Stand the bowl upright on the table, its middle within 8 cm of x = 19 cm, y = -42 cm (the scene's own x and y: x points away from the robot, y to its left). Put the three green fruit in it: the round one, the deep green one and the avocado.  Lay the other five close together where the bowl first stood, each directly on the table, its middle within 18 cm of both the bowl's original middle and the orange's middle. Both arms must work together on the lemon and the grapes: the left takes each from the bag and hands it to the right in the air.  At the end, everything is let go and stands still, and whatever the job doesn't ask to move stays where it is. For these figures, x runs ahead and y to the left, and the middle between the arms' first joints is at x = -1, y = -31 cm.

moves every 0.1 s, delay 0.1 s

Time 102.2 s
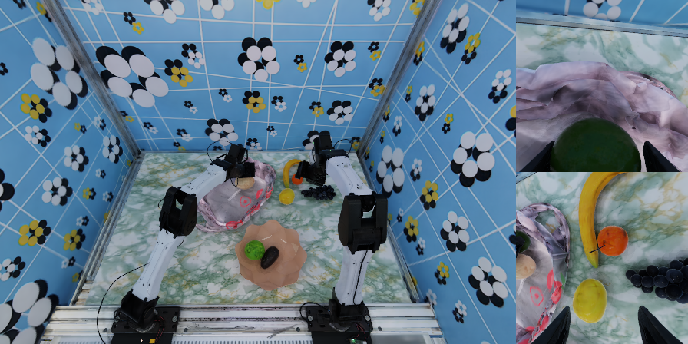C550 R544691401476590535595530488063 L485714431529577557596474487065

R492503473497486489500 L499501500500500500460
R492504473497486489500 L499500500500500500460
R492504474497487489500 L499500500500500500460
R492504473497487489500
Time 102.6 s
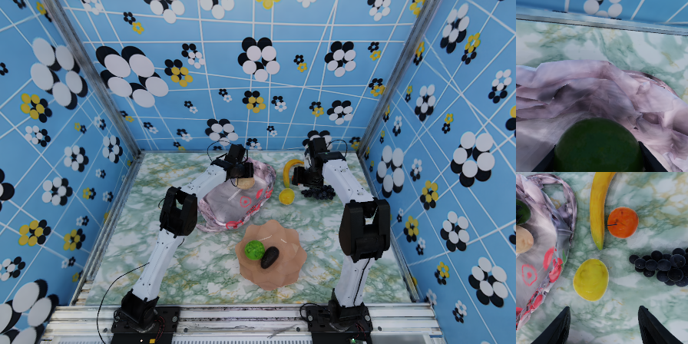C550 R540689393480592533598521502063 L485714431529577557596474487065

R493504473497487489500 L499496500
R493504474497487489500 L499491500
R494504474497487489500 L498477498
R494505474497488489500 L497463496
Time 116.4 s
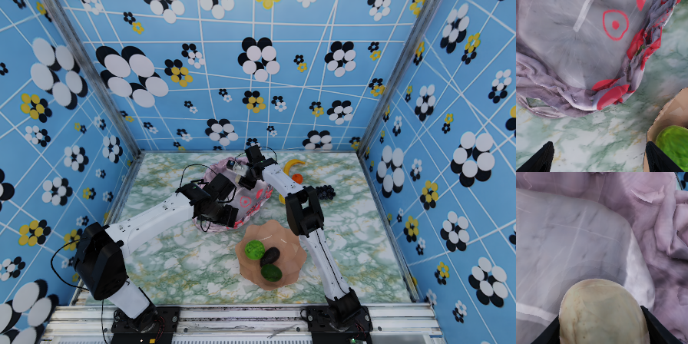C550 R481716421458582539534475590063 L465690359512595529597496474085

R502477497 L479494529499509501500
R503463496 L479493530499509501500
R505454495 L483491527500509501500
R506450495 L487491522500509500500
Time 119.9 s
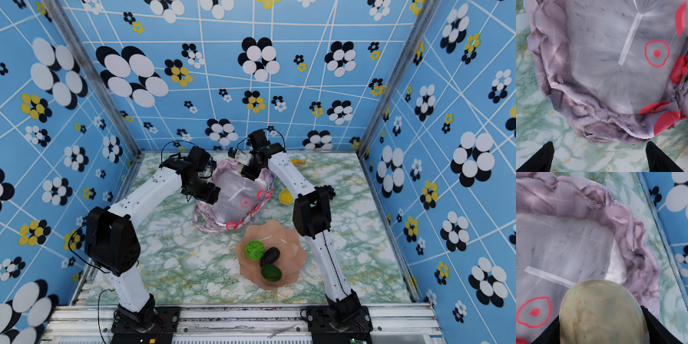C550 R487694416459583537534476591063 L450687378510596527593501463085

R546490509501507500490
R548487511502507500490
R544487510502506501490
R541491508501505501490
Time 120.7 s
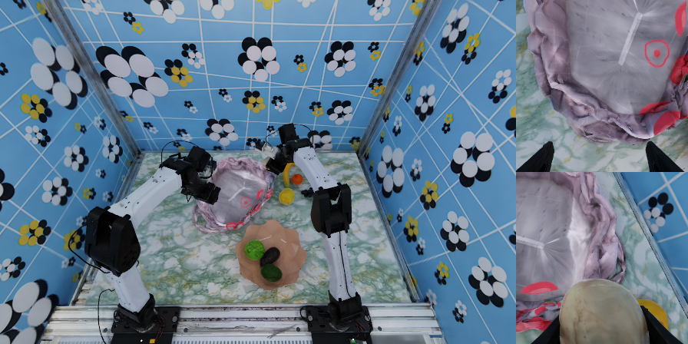C550 R516690423465583544548476584063 L450687378510596527593501463085

R543496507501507500490
R543498506500507500490
R543501505500508500490
R543501505500508500490
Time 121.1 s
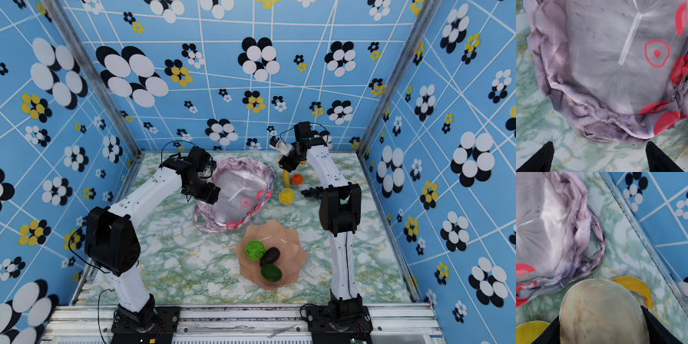C550 R530689426469583547556475579063 L450687378510596527593501463085

R543503505500509500490
R543503506500510500490
R543505506500509500490
R544507506500509500490
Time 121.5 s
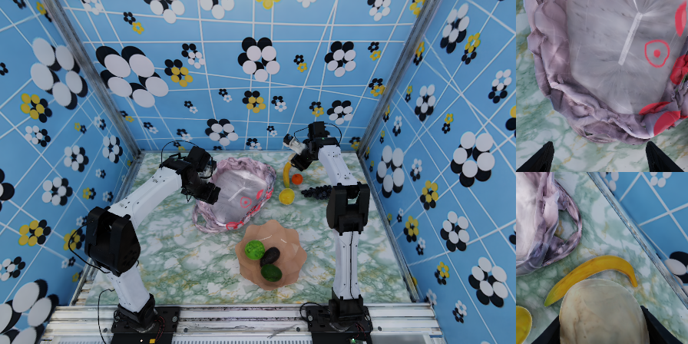C550 R544689429474583550563475574063 L450687378510596527593501463085

R543512506500508500490
R543516506499508500490
R538526505498507500490
R534535505498507500490
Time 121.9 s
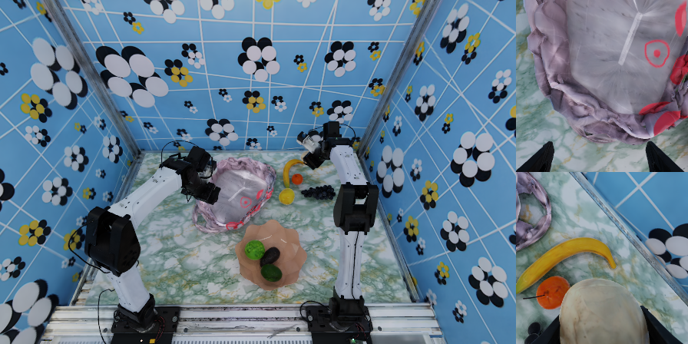C550 R558689431479581554570473567063 L450687378510596527593501463085

R521548503497504501490
R512554502496502501490
R505550502497501501490
R502545503
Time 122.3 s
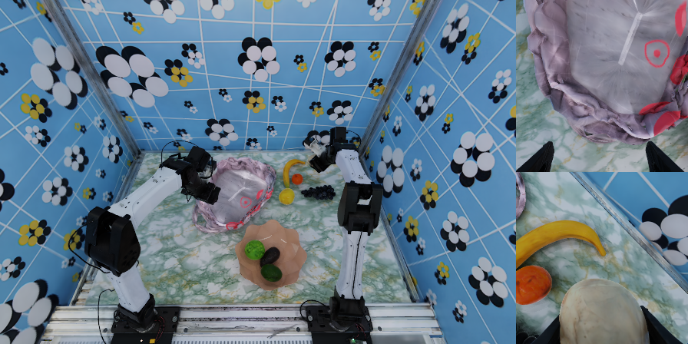C550 R564698432481581555572474564063 L450687378510596527593501463085

R501541501
R501537501
R501536500497500500490
R501535500496500500490
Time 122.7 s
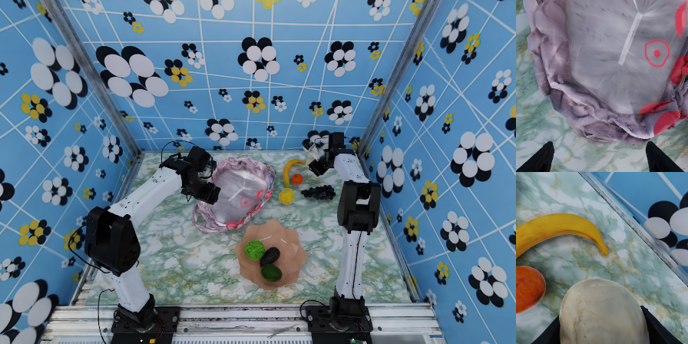C550 R564702432481581556572473564062 L450687378510596527593501463085

R501535498496500501490
R501536497495500501490
R500536496495500501490
R501535496495500501490
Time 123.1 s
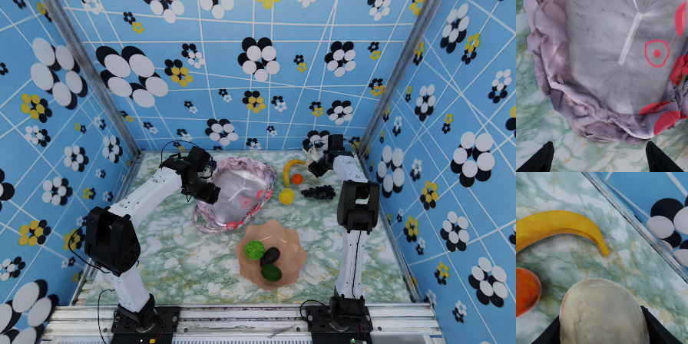C550 R564705433481580556572472564062 L450687378510596527593501463085

R501532496495500501490
R501530496495500501490
R501528495495500500490
R501527495495500500490
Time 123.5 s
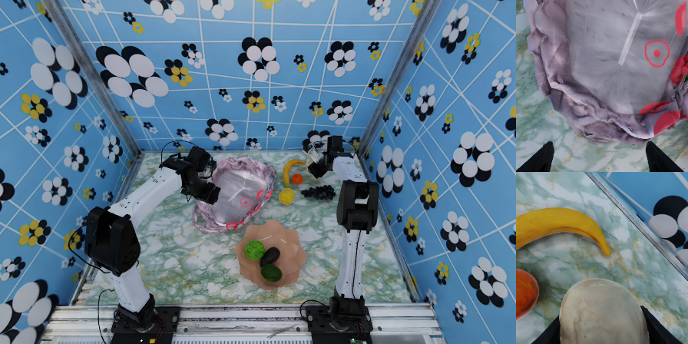C550 R564706433481580557572472564062 L450687378510596527593501463085

R501527495495500500490
R501527495495501500490
R501524495495500500490
R501517496496500500490
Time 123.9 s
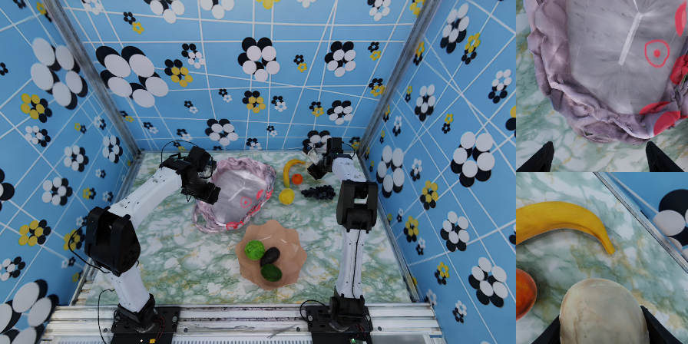C550 R564712432480582554572475565062 L450687378510596527593501463085

R501505498
R501498499
R501497500
R501497500
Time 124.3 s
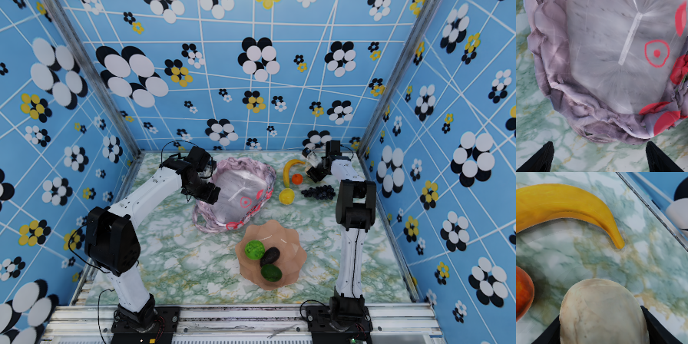C550 R564714432480583552572476565062 L450687378510596527593501463085

R501497500
R501497500
R501497500
R501497500
R501497500
R501497500
R501497500
R500496501
R500496501
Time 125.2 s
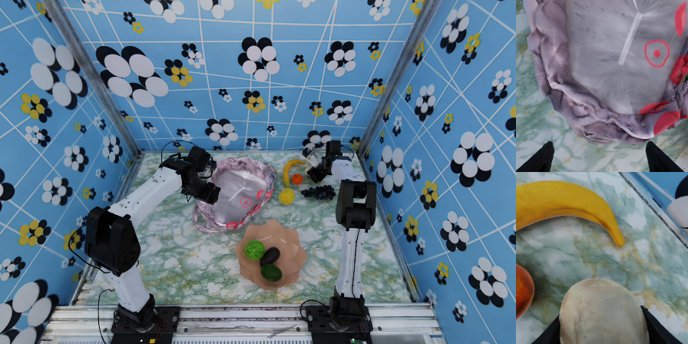C550 R564714431480583552572476565062 L450687378510596527593501463085

R500496501
R500496501
R500496501
R500497501
R500496501501501500521
R500496501501500500521
R500497501501500500518
R500497501
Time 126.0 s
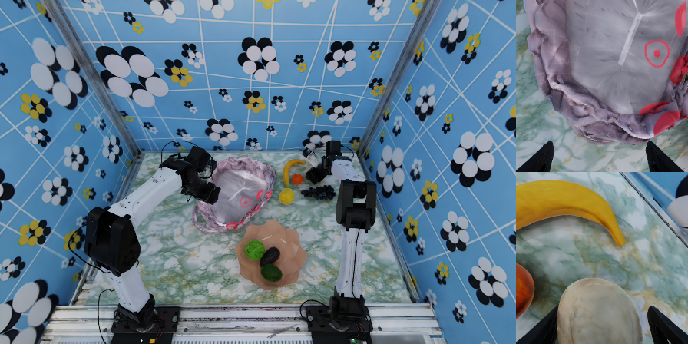C550 R564714431480583552572476565082 L450687378510596527593501463085

R500497501
R500497501
R501492498
R502488495
R505476486
R508469476
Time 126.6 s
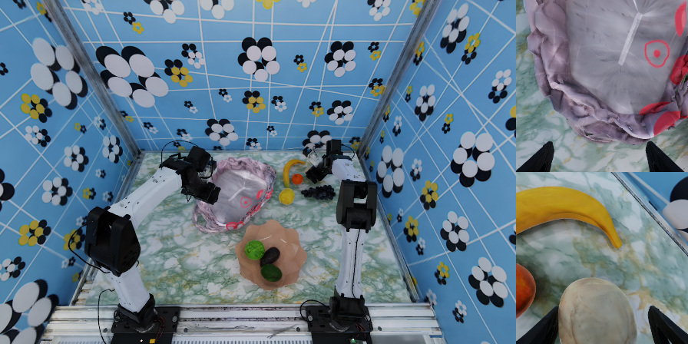C550 R564710431481582554572474565082 L450687378510596527593501463085

R509466467
R508467462
R504477458496501502500
R500486456494501502500
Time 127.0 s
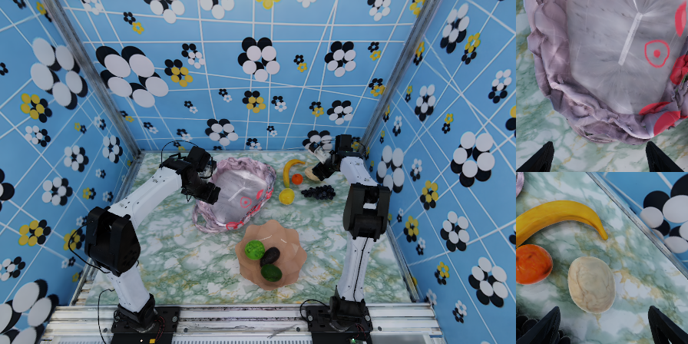C550 R569695422483580557573471562082 L450687378510596527593501463085

R497496454493503503500
R496501454492504503500
R497505453492505503500
R498505455493507503500
